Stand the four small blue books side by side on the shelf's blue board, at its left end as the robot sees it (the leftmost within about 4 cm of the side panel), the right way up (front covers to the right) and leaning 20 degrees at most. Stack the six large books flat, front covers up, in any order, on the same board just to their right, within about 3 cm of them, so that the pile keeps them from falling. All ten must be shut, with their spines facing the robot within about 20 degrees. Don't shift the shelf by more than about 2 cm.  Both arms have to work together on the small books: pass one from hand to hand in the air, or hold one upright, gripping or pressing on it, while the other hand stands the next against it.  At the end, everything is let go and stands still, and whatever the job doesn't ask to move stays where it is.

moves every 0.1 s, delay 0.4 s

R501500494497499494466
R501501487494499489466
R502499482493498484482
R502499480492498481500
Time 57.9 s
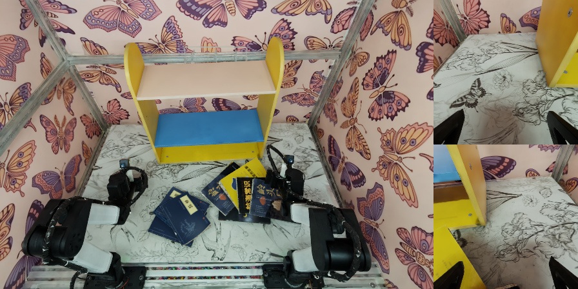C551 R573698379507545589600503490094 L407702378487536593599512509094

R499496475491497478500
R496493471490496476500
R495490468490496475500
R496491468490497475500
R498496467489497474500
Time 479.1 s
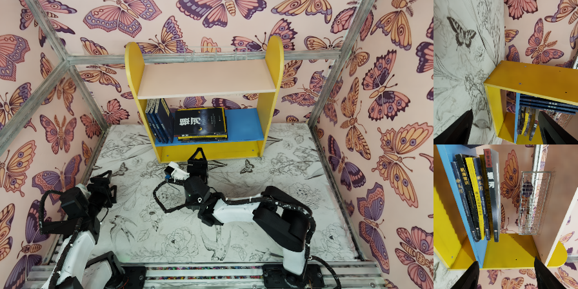C551 R483657371510496599501400496060 L399686358505529596506404528075

hold
hold
hold
hold
hold
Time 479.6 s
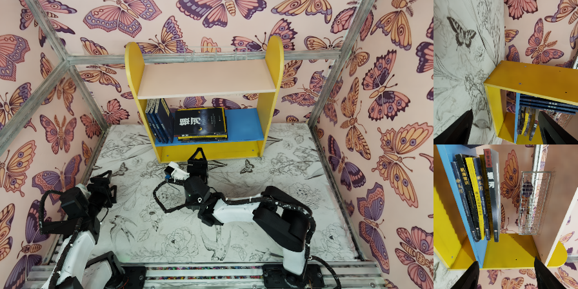C551 R483657371510496599501400496060 L399686358505529596506404528075

done
